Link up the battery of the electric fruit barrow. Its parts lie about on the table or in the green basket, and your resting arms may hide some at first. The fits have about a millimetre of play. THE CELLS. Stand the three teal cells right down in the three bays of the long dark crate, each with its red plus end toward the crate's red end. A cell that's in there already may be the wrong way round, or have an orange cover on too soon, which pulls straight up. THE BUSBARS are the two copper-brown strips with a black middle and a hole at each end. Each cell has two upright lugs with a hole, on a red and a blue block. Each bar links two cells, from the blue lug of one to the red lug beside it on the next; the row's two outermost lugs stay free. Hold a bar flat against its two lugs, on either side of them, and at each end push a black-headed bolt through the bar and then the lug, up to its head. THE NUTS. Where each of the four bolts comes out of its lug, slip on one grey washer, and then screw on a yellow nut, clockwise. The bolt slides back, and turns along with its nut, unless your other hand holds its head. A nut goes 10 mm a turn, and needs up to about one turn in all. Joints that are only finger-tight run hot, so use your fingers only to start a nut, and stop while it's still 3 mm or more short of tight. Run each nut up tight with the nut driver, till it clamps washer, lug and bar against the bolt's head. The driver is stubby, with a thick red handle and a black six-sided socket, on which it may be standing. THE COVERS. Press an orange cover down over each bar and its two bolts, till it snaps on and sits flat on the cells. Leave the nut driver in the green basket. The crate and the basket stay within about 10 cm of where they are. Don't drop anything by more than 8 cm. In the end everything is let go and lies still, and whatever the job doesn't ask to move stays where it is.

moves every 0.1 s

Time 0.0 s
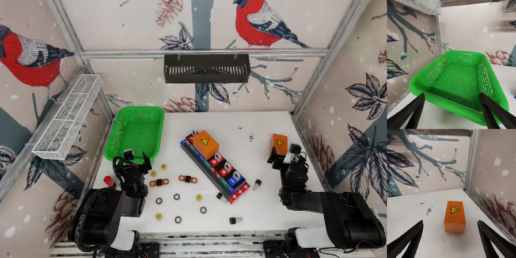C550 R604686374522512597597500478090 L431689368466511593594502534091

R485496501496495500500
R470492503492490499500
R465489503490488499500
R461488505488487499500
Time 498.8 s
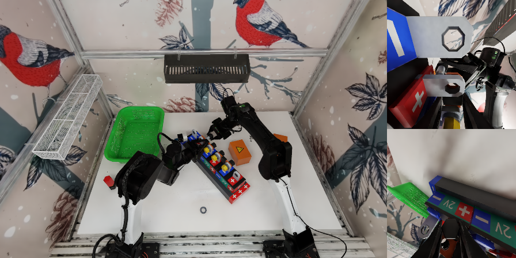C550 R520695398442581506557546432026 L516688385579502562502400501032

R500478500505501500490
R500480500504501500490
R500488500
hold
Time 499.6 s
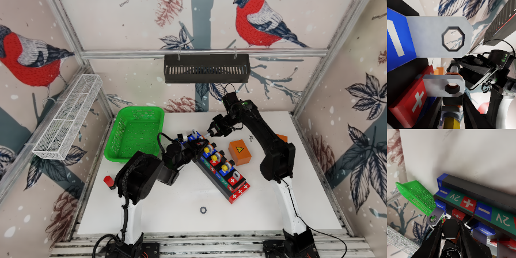C550 R520689398442581510557549434026 L516688385579502562502400501032

R500505500
R500505500
R500505500
R500505500
R500505500
R500504500
R500504500
R500504500
R500504500
R500504500
R500504500
R499505500
R499506499
R499505500
R498503500
R498498502
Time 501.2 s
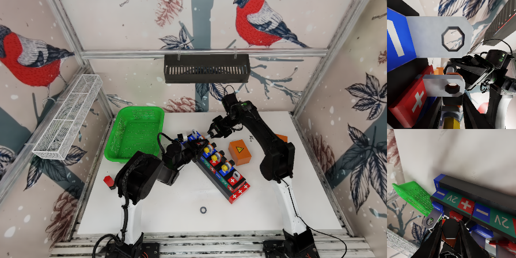C550 R520691398443581509557547433026 L516688385579502562502400501032

R498498502
R498498501
R498498501
R498498501
R499498501
hold
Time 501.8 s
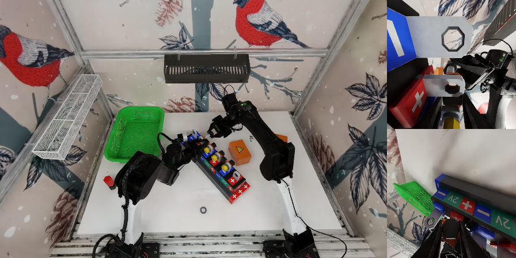C550 R520690398442581509557548433026 L516688385579502562502400501032

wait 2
R499498500
R499497500
R499497500
R499497500
R498498499
R498498499
R497498498
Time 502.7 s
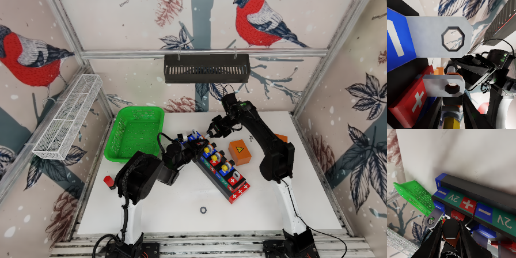C550 R519690398442581509557548434026 L516688385579502562502400501032

R497498498
R497498497
R496499497
R495499496
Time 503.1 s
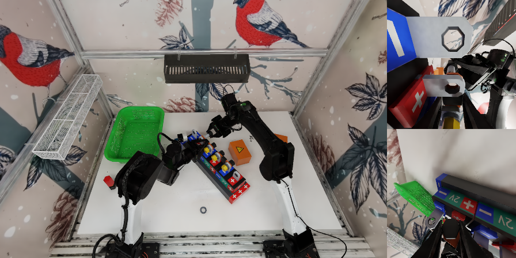C550 R519690398442581510556549433026 L516688385579502562502400501032

R494498494
R495498493
R496497493
R496497493
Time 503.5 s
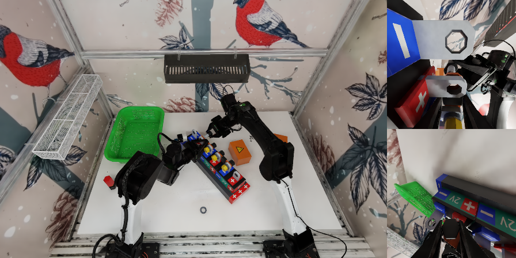C550 R519691399442581510556549433026 L516688385578503563502400502032

R496496492 L501498499
R496496492 L501498499
R496496492 L500498499
R497496492 L500498499
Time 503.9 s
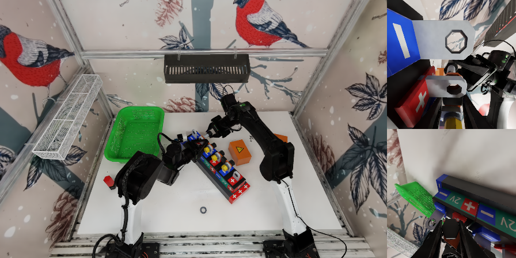C550 R519691399442581511556549433026 L516688385578503563502400502032

R497496493 L501498499
R497496494 L501498498
R497497494 L501499498
R497497494 L500498499
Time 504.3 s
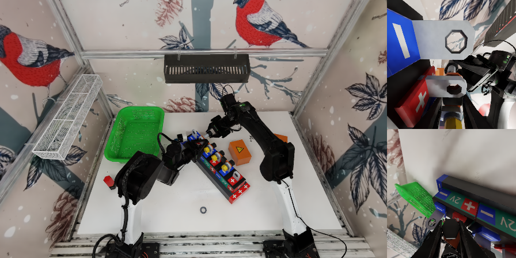C550 R519691399443581512556549433026 L516688385578503562502400502032

R497497494
R497497494
R497498494
R497498495
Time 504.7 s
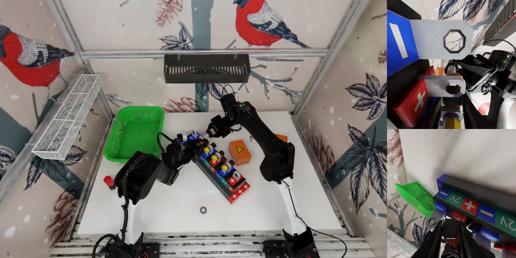C550 R519690398443581512556549434026 L516688385579502562502400501032

R497499495
R497499495
R498499496
R501499497
R503499498
R503499498
R504498498
R504498498
R503498497
R502498496
R500498495
R498498494
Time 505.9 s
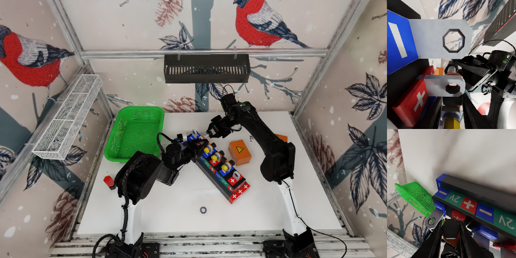C550 R519690398443582512556549433026 L516688385579502562502400501032

R497498494
R495498494
R495498495
R494498496
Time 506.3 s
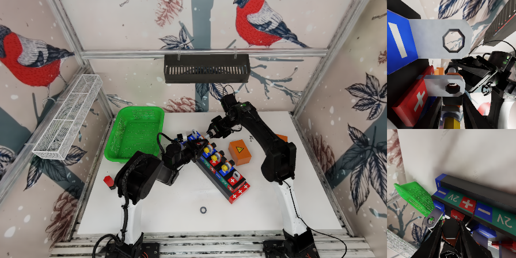C550 R519690397444582512556548433026 L516688385579502562502400501032

R494498496
R494498496
R494498496
R494498496
R494498496
R495498496
R497498498
R499497499
R500497499500499502490
R499497500
R500497500
R497496498
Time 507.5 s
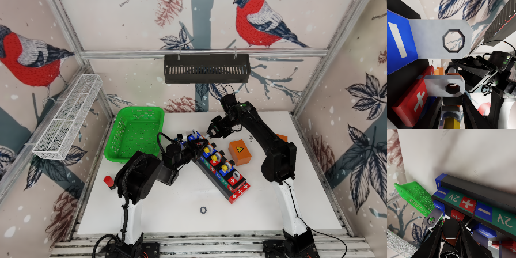C550 R519690397444582512556549433026 L516688385579502562502400501032

R494496496
R495496497
R494496496
R493497495
R492497494
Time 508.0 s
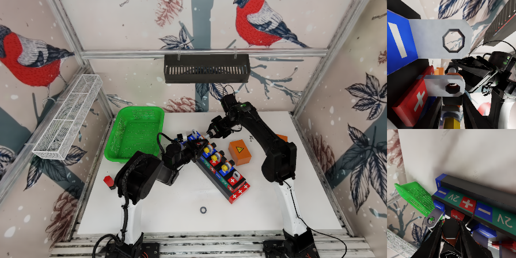C550 R519690397444582512556549433026 L516688385579502562502400501032

R491497494499498502490
R491497494499498502490
R491497494499498503490
R491497494498498503490
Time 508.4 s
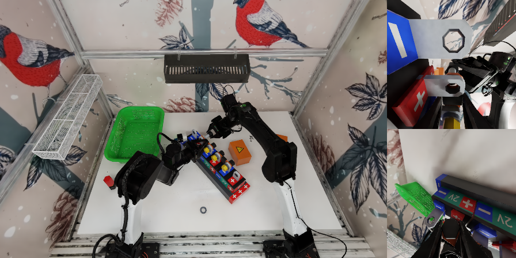C550 R519690397444582513556549433026 L516688385579502562502400501032

R491497494499498503490
R491497494498498502490
R491497494499498502490
R491497494499498503490
R491497494498498503490
R494497496499498503490 L500501500
R497497498499498503490
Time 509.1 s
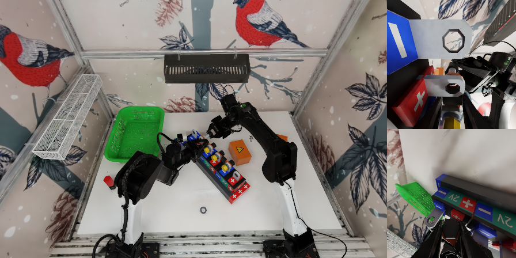C550 R519690397444582513556549433026 L516688385579502562502400501032

R498497499498499503490
R499497500497500503490
R499497500499498503490
R500498501500496502490
R500500502500497502490 L500503500
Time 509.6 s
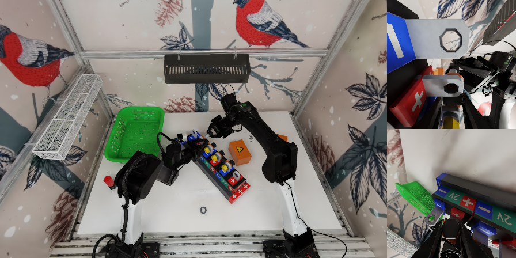C550 R519689397444582513556549434026 L516687385579501562502400500032

R501501502499499502490 L500503500
R498502501498499503490 L500503501
R496502500498499503490 L500503501
R495502499498499503490 L500503501
R494502498498499503490 L500503501
R493502497498499503490 L500502501
R492501496498499503490 L500502501
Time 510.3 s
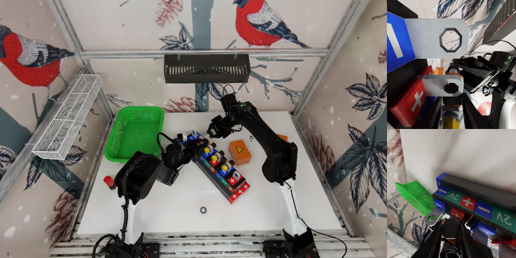C550 R519689397444582513556549434026 L516687385579501562502400500032

R492501496498498503490
R492500496499498503490
R492500496499498503490
R492500496499498503490
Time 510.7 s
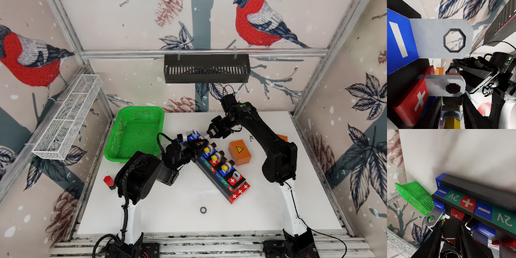C550 R519689397444582513556549433026 L516688385579502562502400501032

R492499496498498502490
R492498496498498502490
R493498496498498502490
R492499496498498503490
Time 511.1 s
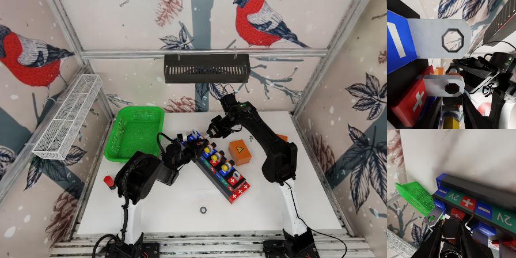C550 R519689397444582513557549434026 L516687385579501562501400501032

R492500496498498503490
R492500496498498503490
R495500498498498503490
R497500501498498503490
R498500502498499503490
R498501503497500503490
R497501502498498503490
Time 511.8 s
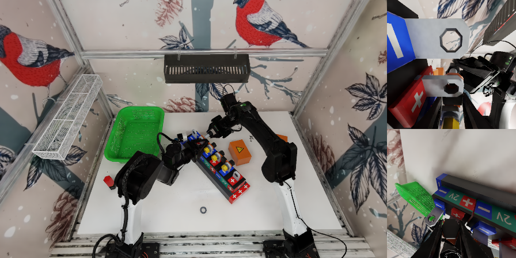C550 R519689397445582513557548433026 L516687385579501562502400500032

R497501503500496503490
R495501501499497504490
R492501499499498504490
R492501499498499504490
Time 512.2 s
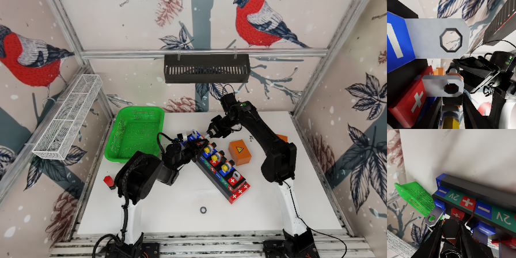C550 R519689397445583513557548434026 L516687385579501562502400500032

R491501498498499504490
R490501497498498504490
R489501496499498504490
R489501495499498504490
R489500495498498504490
R490498495499498504490 L500498499
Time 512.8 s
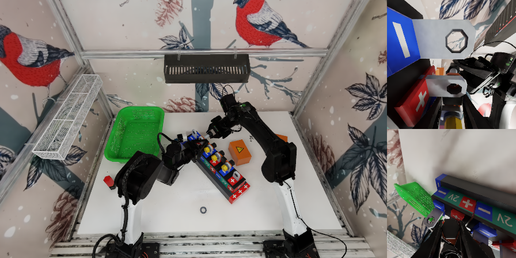C550 R519690397445582513557548433026 L516688385578503562502400502032

R490497495498498504490 L500498499
R490498495498498504490 L500498499
R490497495498498503490
R490497495498498504490 L500498499
R489497495498498504490
R490497495498498503490
R490497495498498503490
R493497497499498504490
R496498499499498504490
R498498500499498503490
R499498501499498503490
R499497501497500504490
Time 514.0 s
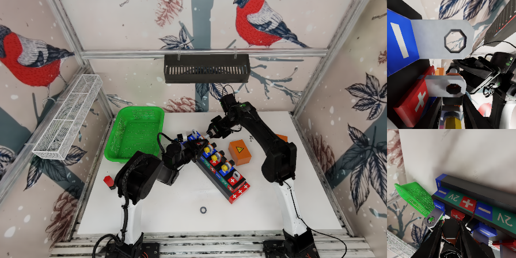C550 R519689397445582513557549433026 L516688385578502562502400501032

R499496501496502504490
R498498501498498503490 L500500499
R496500501501494503490
R495502501499497503490
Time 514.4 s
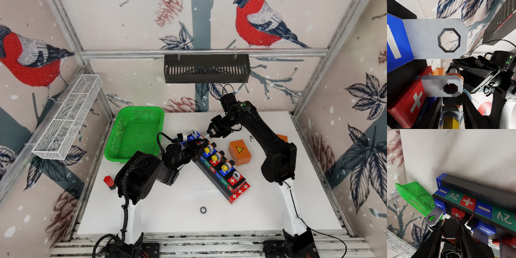C550 R519688397445582513557548434026 L516687385579501562502400499032

R494503500496501504490
R494504499498498504490
R495504499501494503490
R495504498499498504490
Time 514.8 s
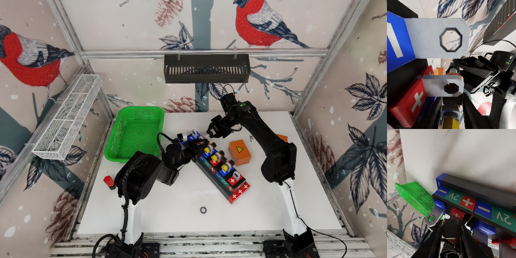C550 R519689397445582513557548434026 L516687385579502562502400500032

R495502497496502504490
R495500497498499504490
R494497497501494503490 L500498501
R493497497499497503490 L500498501
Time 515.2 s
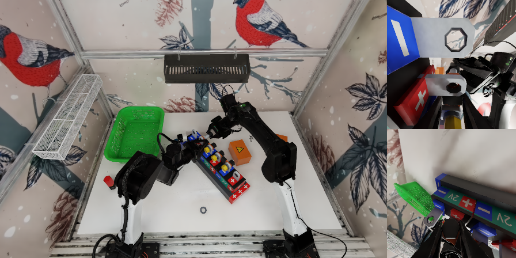C550 R519689397445582513557549434026 L516688385579502562501400502032

R493496498496501504490 L500498501
R492497497498499503490
R491498497501495503490
R490500496500496503490
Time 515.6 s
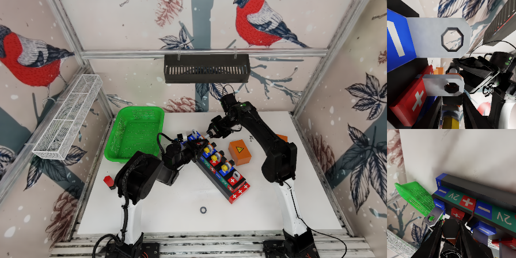C550 R519689397445582513557549434026 L516687385579501562501400501032

R489501495498498503490
R489501495498499503490
R489501495498498503490
R489501495498498504490
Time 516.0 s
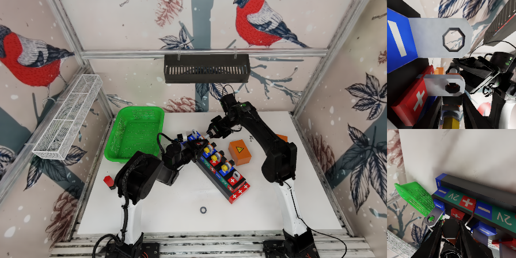C550 R519689397445582513557548433026 L516688385579502562501400501032

R489500495499498504490
R489500495499498504490
R489498495499498504490 L501498500
R490498495498498503490 L501498500
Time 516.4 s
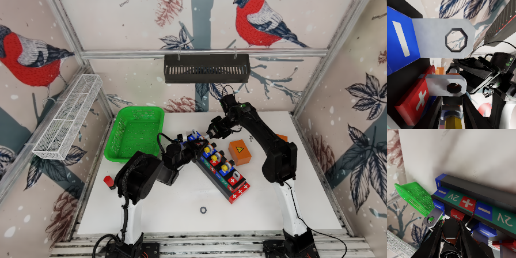C550 R519690397445582513556549433026 L516688385579502562502400502032

R489498495498498503490 L500498500
R489497495498498503490 L500498500
R490497495498498503490 L500498500
R490498495498498503490 L501498500
R489498495498497504490 L500498500
R489498495498497504490
R489498495498498504490
R489498495498498504490
R489498495498498504490
R489498495498497504490
R493498497499497503490
R496498500499498503490
R498498502499498504490 L501498499
R499498503499498504490 L502498499
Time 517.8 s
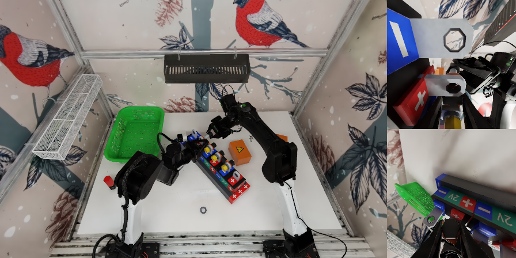C550 R519689397445582513556549433026 L516688385579502562502400501032

R499499503497500504490 L502498499
R500499504496501504490 L502499499
R498501503498498503490 L502501499
R497501502501494503490 L502501499
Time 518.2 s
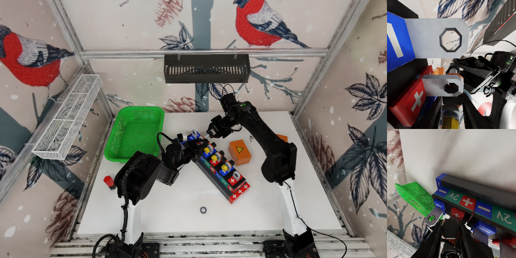C550 R519689397445583513557548433026 L516687385579502562502400500032

R495501501499497504490 L502501499
R493502499496501504490 L502501499
R492502499498498504490
R491502498501495504490
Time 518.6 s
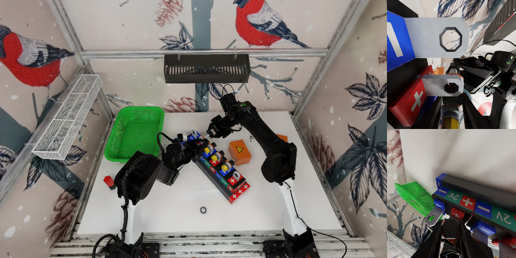C550 R519689397445583513557548434026 L516687385579502562502400500032

R490501497500496504490
R489501496498498504490
R489499496498499504490 L501498499
R489498496498499504490 L501498499
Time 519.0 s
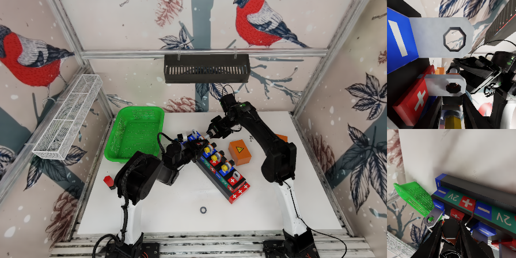C550 R519689397445583513557548434026 L516688385579503562503400501032

R489499496498498504490 L501498499
R489499496499498504490 L501498499
R489499496499498504490 L501498499
R489499496499498504490 L501498499
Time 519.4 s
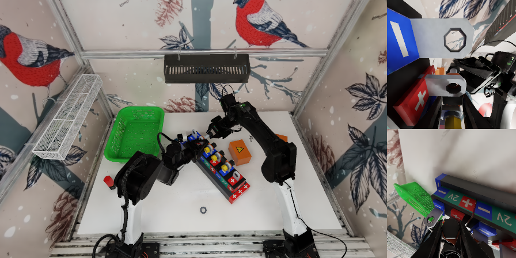C550 R519689397445583513557548433026 L516688385578503562503400501032

R489498496499498504490 L502498499
R489498496498498504490 L502498499
R489498496498498504490 L502498499
R489498496499498504490 L502498498
R492498498498499504490 L502498498
R494499500498499504490 L502498499
R496499502498500504490 L502498498
R497499502498500504490 L502498498
R498499504497501504490 L502498499
R499499506496501504490 L502498499
R498500506496501504490 L502499498
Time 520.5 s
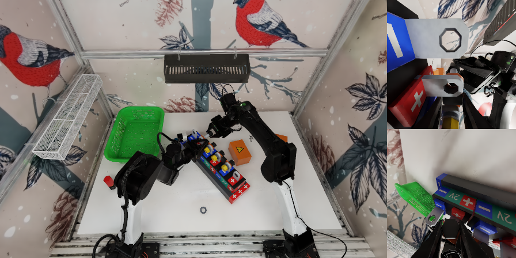C550 R519689397445583512557548433026 L516687385578502562502400500032

R498503505497501504490 L502501499
R499502505498501505490 L502501499
R501503508499502504490
R502502508500502503490
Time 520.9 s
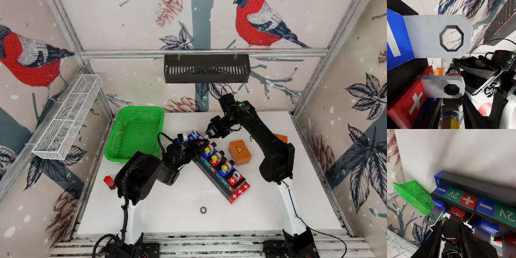C550 R518689396444582510556547432026 L517687385578502562502400500032

R503502509500502503490
R503502509500502503490
R503502509
R503502508
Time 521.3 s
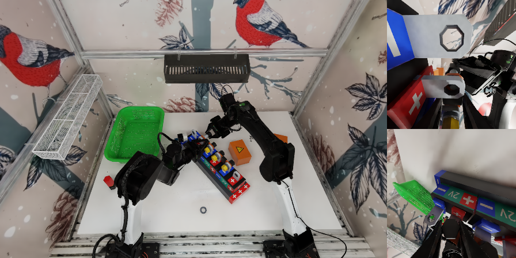C550 R518689396443581509555547431026 L517687385578502562502400501032

R503502507
R503502507
R503501507
R502501506
R501501505
R501501505
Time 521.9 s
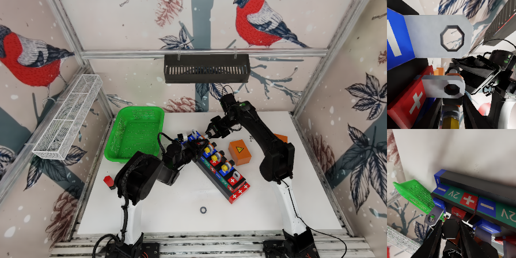C550 R517689396441580508554547430026 L517687385578502562502400501032

R501501505
R501501504
R501501503
R501501502
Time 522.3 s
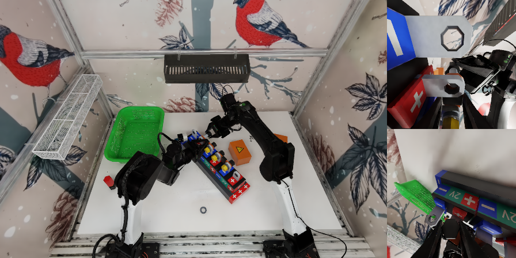C550 R517689397441580509554548431026 L517687385578502562502400501032

R501501502
R501501502
R501501502
R501501502
R501501502
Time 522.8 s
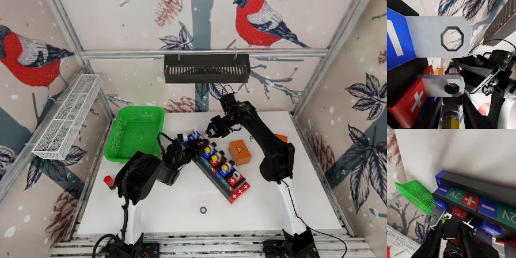C550 R518689397441580509554548431026 L517687385578502562502400501032

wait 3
R498500499501499499490
R496501497502498499490
R496501497502497499490
R497501496502497499490
R496500495502497499490
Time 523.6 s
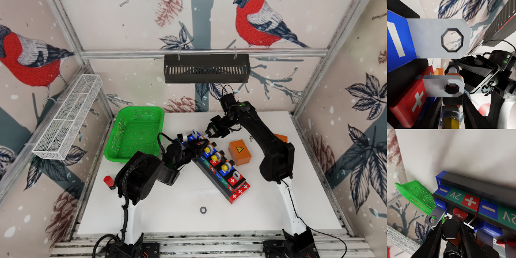C550 R517689397441580510554548431026 L516687385578502563502400501032

R495500494503497499490
R495500493503496498490
R494498492501498499490 L501499498
R493497491499500499490 L501498498
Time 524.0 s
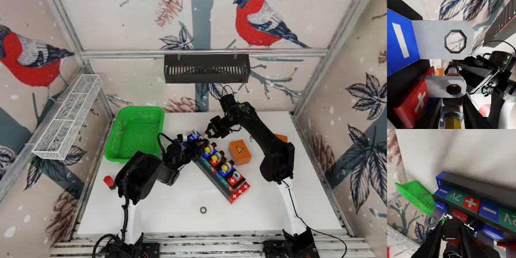C550 R517690397441580510554549431026 L516688385578502563502400502032

R492497490501498498490 L501498498
R491497489502496498490 L501498498
R490497488502497498490 L501498498
R488497487501498499490 L501498498
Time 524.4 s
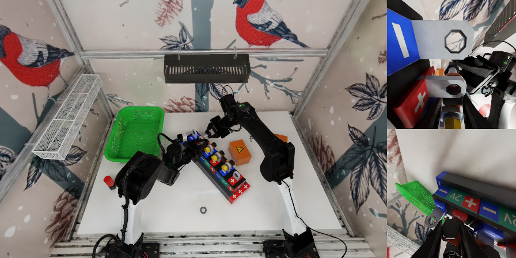C550 R517690397441580511554549431026 L516688385578502563502400502032

R489497488 L501498498
R489498488 L501498498
R489497488 L501499498
R488497488 L501498498
R489498488 L501498498
R489497488 L501499498
R489498488 L501499498
R489497488 L501498498
R489497488 L501499498
R489497488 L501499498
R489498488 L501499498
R489497488 L501499499
R489498488 L501499499
R489497488
R489497488
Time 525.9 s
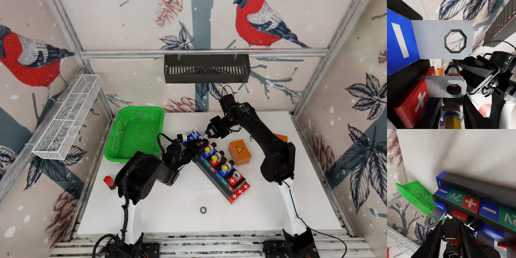C550 R517690397442580511554549431026 L516688385578502563502400501032

R489497488
R489497488 L501499499
R489497488
R489497488
R489498488
R489497488
R489497488
R489497488
R489497488
R492497490
R494497491
R496497493
R497497493
R499497494
R501497494501497499490
R500497494501497499490
R500497494501497499490
R500497494501497499490
R500497494
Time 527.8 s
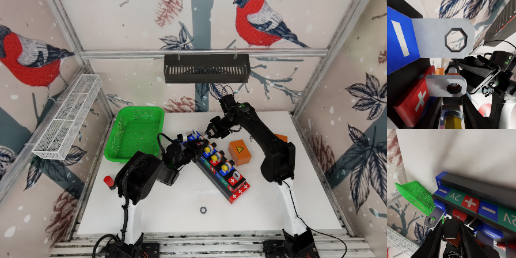C550 R517690397442581511554549432026 L516688385578502562502400502032

R500497494
R500497494
R500497494
R500497495
